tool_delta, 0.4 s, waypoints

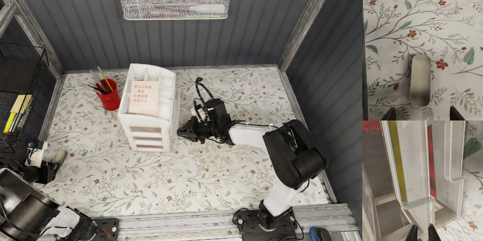R -4 759 416, -85 51 15, 49 86 -12, 9. L -489 794 299, 8 76 64, 99 3 -15, 56. Camera 851, 0 85 53, 100 0 0

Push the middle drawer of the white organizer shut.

R501469520508500494499 L495500498501497498501
